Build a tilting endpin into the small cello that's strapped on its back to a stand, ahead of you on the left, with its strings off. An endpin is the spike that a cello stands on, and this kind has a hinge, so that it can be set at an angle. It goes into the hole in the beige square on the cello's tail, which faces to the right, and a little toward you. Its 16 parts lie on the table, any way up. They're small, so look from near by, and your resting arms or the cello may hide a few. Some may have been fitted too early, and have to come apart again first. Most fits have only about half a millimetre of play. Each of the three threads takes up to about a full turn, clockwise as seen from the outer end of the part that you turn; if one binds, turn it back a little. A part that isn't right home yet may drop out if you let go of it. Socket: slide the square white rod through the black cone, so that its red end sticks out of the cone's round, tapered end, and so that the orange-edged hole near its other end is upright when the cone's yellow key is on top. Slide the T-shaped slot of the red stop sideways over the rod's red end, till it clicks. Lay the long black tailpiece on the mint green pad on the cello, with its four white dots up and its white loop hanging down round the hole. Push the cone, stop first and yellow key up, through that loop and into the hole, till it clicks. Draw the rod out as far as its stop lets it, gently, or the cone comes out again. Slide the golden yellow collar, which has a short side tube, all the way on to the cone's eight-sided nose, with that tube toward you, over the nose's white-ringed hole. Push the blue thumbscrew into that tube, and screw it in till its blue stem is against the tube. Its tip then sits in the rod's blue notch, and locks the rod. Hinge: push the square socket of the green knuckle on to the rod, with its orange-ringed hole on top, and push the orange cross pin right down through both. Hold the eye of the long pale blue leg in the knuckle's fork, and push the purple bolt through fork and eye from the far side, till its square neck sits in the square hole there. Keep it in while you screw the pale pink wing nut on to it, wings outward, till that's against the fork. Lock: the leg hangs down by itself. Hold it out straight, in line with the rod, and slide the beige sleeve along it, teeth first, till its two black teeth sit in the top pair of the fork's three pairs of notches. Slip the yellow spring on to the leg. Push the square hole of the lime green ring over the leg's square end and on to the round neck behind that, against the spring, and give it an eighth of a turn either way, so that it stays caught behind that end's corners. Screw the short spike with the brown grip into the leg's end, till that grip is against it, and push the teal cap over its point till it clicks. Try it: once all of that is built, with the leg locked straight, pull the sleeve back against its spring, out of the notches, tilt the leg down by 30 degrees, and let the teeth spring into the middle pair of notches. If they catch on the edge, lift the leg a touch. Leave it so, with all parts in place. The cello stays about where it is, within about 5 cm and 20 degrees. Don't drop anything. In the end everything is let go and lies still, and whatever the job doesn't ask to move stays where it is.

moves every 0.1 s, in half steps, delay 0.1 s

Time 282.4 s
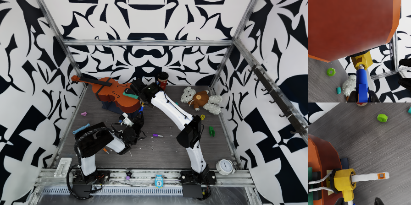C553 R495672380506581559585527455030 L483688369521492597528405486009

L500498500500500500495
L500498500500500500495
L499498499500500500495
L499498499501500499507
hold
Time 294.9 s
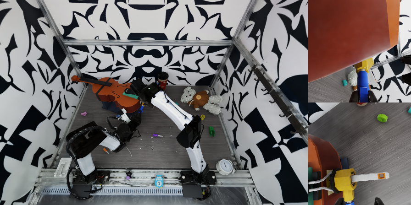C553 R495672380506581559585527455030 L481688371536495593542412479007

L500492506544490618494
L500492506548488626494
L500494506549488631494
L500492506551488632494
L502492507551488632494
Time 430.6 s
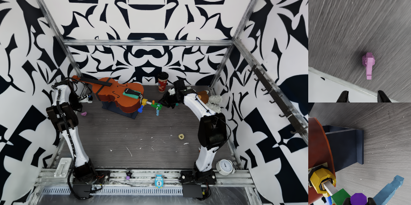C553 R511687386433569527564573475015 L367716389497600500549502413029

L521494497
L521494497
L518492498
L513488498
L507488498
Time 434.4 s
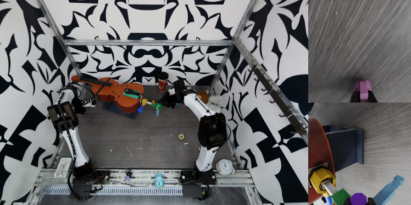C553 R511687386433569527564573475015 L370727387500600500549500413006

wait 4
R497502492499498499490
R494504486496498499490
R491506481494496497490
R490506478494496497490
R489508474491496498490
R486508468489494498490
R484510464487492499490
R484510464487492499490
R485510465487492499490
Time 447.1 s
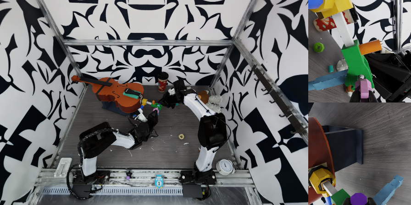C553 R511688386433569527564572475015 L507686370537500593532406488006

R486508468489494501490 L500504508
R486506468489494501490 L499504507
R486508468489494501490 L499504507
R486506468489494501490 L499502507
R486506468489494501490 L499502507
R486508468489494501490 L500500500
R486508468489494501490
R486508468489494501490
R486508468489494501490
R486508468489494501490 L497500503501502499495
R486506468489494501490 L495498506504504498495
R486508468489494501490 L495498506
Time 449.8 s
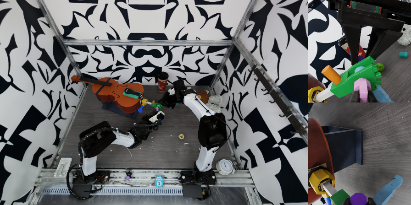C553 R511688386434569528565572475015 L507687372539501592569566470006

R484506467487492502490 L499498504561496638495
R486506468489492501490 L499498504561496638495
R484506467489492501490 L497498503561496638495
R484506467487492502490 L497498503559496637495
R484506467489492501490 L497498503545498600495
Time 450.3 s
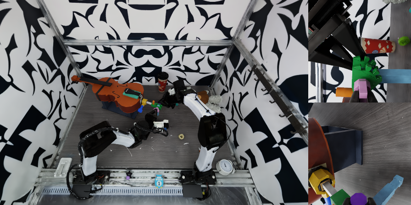C553 R511688386434569528565572475015 L507686372539501592495600502006

R484506467489492501490 L499498501529498561495
R486506468489492501490 L499500501516498530495
R486506468489492501490 L499498501508498515495
R484506467489492501490 L499498501505498507495
R484506467489492501490
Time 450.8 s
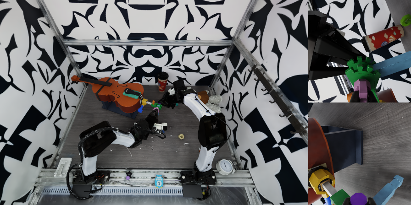C553 R511688386434569528565572475015 L507686372540501592462591516006

R486506468489492501490
R486506468489492501490
R484506467487492502490
R484506467487494502490 L499500501501500499540
R484506467487494502490 L500500500500500500540
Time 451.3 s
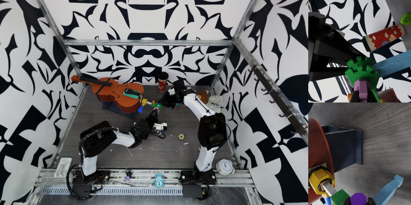C553 R511688386434569528565572475015 L507686372540500592460590517012

R484506467487494502490 L500502500500500500540
R486506468487494502490 L503510494497502503520
R486506468487494502490 L502512491480504463513
R484506467487494502490 L502512491463504421500
R484506467487492502490 L502512491459504414500
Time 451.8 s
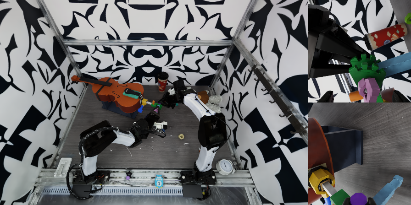C553 R511688386434569528565572475015 L507685373539499592468594515063

R484506467487494502490 L502512491462504423500
R486506468487494502490 L502512491468504436500
R486506468487494502490 L501512490472504442500
R486506468487494502490 L501512490473504446500
R484506467487494502490 L500512492472504448500
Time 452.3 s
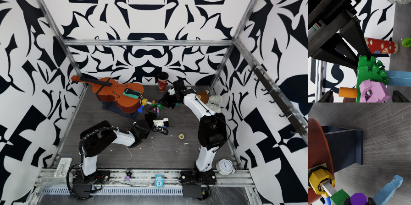C553 R511688386434569528565572475015 L507685373538498592511599497063

R484506467487494502490 L500512492461504421500
R486506468487494502490 L501512490449506395500
R484506467487494502490 L502514489442506373500
R484506467487494502490 L501514490436506362500
R486506468487494502490 L501514490433506356500
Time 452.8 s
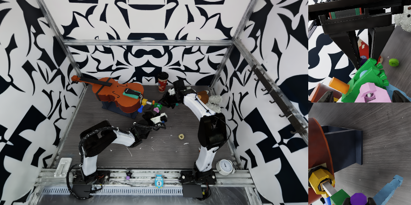C553 R511688386434569528565572475015 L507685373538498592561576476063

R484506467487494502490 L500514492433506353500
R484506467487494502490 L501514490431506352500
R484506467487494502490 L501514490431506352500
R486506468487494502490 L501514490433506351500
R486506468487494502490 L500514492431506352500
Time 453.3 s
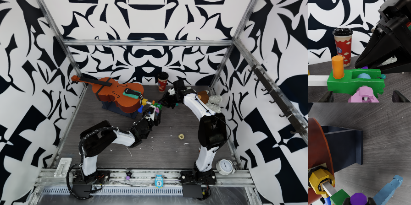C553 R511688386434569528565572475015 L507685373538499592592489462063

R484506467487494502490 L500514492431506352500
R484506467487492502490 L500514492431506352500
R484506467487494502490 L501516490455500392500
R486506468487494502490 L501516490477490430500
R486506468487494502490 L502516491488490465500
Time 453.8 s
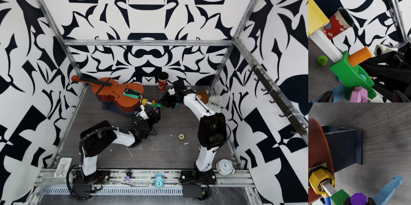C553 R511688386434569528565572475015 L506685373537498593550416479063

R484506467487492502490 L505514491493494483500
R486506468487494502490 L501502493497498492500
R484506467487494502490 L501500496
R484506467487494502490 L505504494
R486506468487494502490 L505506494
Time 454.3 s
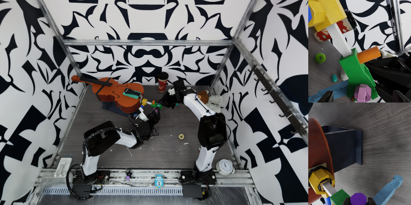C553 R511688386434569528565572475015 L506686373532496595540410483063

R486506468487494502490 L505506494
R486506468487494502490 L505506494
R484506467487494502490 L504506496
R484506467487494502490 L501506499
R486506468487494502490 L501506499
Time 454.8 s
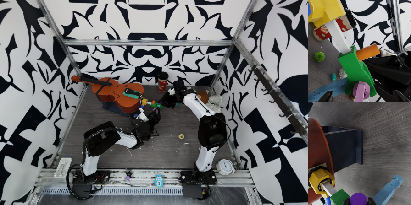C553 R511688386434569528565572475015 L507686372533496594540410483063

R486506468487494502490 L500504500
R486506468487494502490
R484506467487494502490
R484506467487494502490
R484506467487494502490
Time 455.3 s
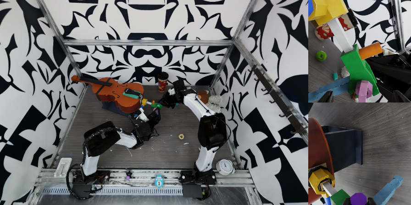C553 R511688386434569528565572475015 L507687372533498594541410484063

R486506468487494502490 L500498500501500499460
R486506468487494502490 L500498500501500499460
R486506468487494502490 L500498500501500499460
R484506467487494502490 L500498500501500499476
R486506468487494502490 L500498500501500499488
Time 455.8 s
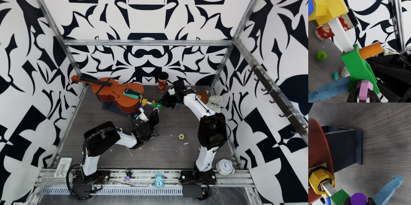C553 R511688386434569528565572475015 L507687372533498594541410484009

R486506468487494502490 L499500501500500500495
R486506468487494502490 L499500501500500500495
R484506467487494502490 L499500501500500500495
R486506468487494502490
R486506468487494502490
R484506467487494502490
R486506468487494502490
R484506467487492502490
R484506467487494502490
R484506467487494502490
R486506468487494502490
R486506468487494502490 L499498501497506500495
R486506468487494502490 L499494504496512502495
R484506467487492502490 L501496501511510542495
R484506467487494502490 L503496503527508584495
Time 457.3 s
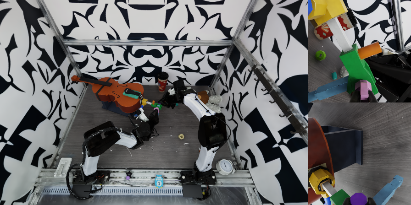C553 R511688386434569528565572475015 L507687372534498594541410483006

R486506468487494502490 L503496503543504617495
R484506467487492502490 L503496503551502638495
R484506467487492502490 L502498504546502625495
R484506467487494502490 L500498503540502608495
R484506467487492502490 L500498503535502593495
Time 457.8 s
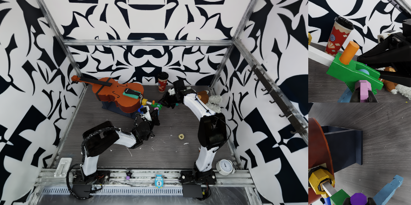C553 R511688386434569528565572475015 L507687372536498593584456467006

R484506467487492502490 L500498503530502586495
R484506467487494502490 L500498503528502582495
R486506468487494502490 L500498503528502579495
R486506468487494502490 L500498503528502579495
R484506467487494502490 L497500503528500579495
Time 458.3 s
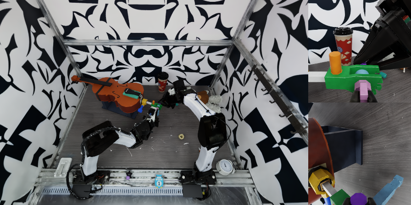C553 R511688386434569528565572475015 L507686373537498593593506463006

R484506467487492502490 L497500503530500578495
R484506467487492502490 L497500503528500576495
R484506467487494502490 L497498503528500576495
R484506467487494502490 L497498503528498576495
R484506467487492502490 L496498502528498576495
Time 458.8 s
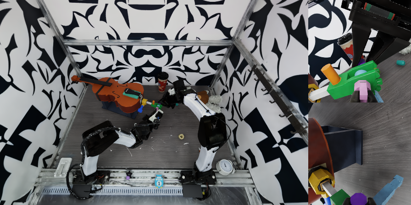C553 R511688386434569528565572475015 L508686373538498592581550468006

R486506468487494502490 L496498502528498576495
R486506468487494502490 L496498502527498575495
R484506467487494502490 L494498503527498575495
R486506468487494502490 L494498503528498576495
R486506468489494503490 L494498503528496576495
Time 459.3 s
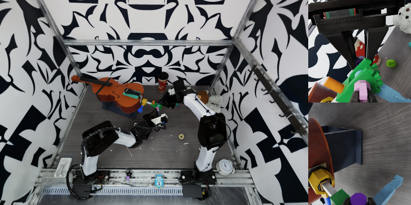C553 R511688386434569528565572475015 L508686373539498592553583480006

R486506468487494502490 L494496503530496578495
R484506467487494502490 L494496503531496582495
R486506468487494502490 L500500500500500500495
R486504468489492503490 L500500500500500500495
R486504468490492502490
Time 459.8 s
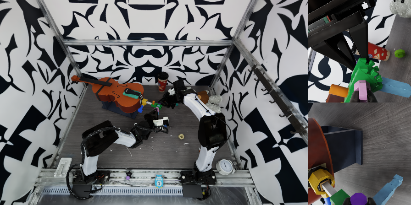C553 R511688386434570528565572475015 L508687373539498592531594489006

R484504467490492502490
R486504468490492502490
R495502485494496500518 L500500500500500500518
R504500501500502500518 L500500500500500500518
R504500501500500500515 L500500500500500500514
R507502501
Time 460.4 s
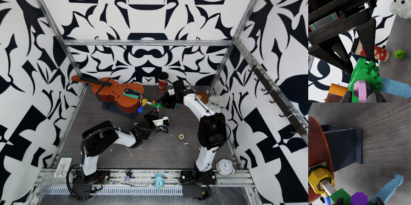C553 R511688385433570527565572475031 L508687373539498592532594488022

R527482494 L491500471
R546462488 L481502443
R546462488 L479500449
R561450480501500490500 L474490442498502485500
R575440473505498483500 L465488444494500471500
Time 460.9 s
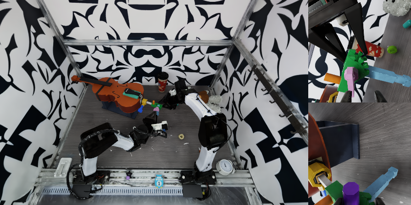C553 R513687382433571523566571474031 L506690366540502592529595486022

R568446481508498483500 L464482457494498471500
R565468475509492473522 L466478464492496458523
R561492471508486461522 L466478472489496447523
R563510466506482452512 L459488471484496440512
R568518464506478446500 L459490471483498436500
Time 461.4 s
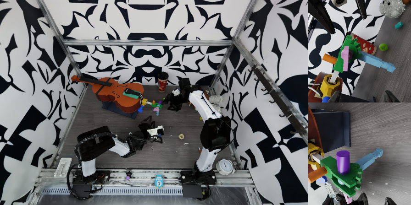C553 R520683375439578514575563478053 L500694359540503591541589479045

R567524461506474446500 L466484478482498433500
R570528461503472446500 L474480482482498430500
R573530464502470448500 L483480492482498430500
R575532465502468448500 L487486499481498432500
R575536465500466449500 L496494507478498435500
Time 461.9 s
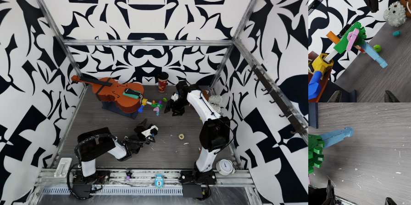C553 R526689364458591501591541494053 L496695355540500592568567470045

R576542464496464451500 L502506513477498439500
R579548461493464451500 L515514522476500440500
R580550459490462451500 L524512533477500439500
R580552459489460452500 L531510544478500437500
R580552459488460454500 L534512546479500440500
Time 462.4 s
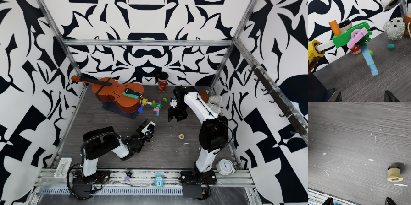C553 R534696354481597489596521516053 L498697358539500592586537464045

R580556459487460458500 L537514555479502443500
R577552465487462461500 L538514556482504449500
R568542475490470467500 L531514549484504461500
R557538487496478472500 L522516539489504477500
R551538495499486477500 L516514528492504488500
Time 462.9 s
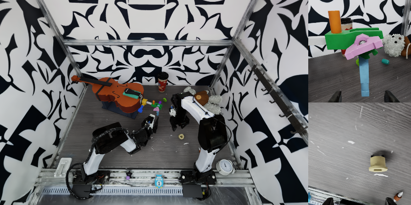C553 R542705345500597477592509537053 L505699369538497593593505463045

R545538500500492482500 L514512523494504495500
R539532508503494484500 L511512521496502499500
R535526512505496486500 L508512518
R533524514505498486500 L508514515
R533524511505498486500 L507514517
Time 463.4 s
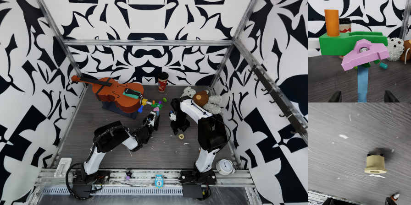C553 R544711342505596474590507543053 L507699372538496592592501462045

R533524511505498486500 L507514517
R534524510505498486500 L507512517
R532518513505498486500 L505512512
R530512514505500486500 L505514510
R529508515504500487500 L502512507
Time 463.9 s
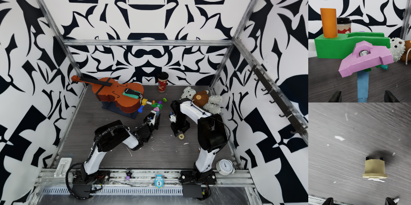C553 R545714341507596474590506544053 L508699374538497592592501462045

R529508513504500487500 L502512507
R529506513504500487500 L502512507
R529506513504500487500 L502512507
R526504510502502489500 L500510506
R520504507502502491500 L500506503
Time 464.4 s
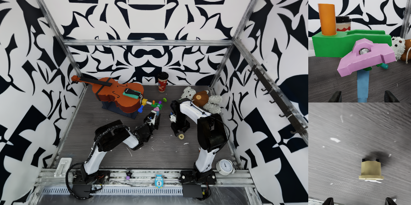C553 R546715342509596475589503545053 L508700375538498592592501462045

R514500505
R509500502
hold
hold
hold
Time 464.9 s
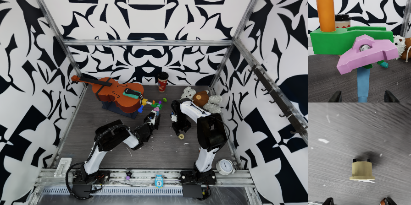C553 R549715343513596476589499545053 L508700375539498592592501461045

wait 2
R504516496 L503500506499498499500
R508530494 L506500511497496500500
R508530494 L505500512
R504526501 L502504513
R502524507 L499510513
R502524504 L501508514
